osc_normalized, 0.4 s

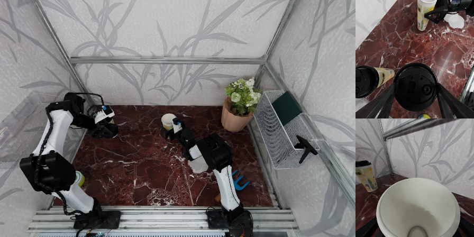R 480 -15 127, 81 59 -1, 59 -81 -1, 94. L 361 288 239, 27 -49 -83, -87 -50 1, 73. Camera -121 -62 894, 64 0 -77, 0 -100 0

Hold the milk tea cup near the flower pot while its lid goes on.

[0.000, 0.000, 0.000, 0.000, 0.000, 0.000, -1.00, 0.000, 0.000, 0.000, 0.000, 0.000, 0.000, -0.51]
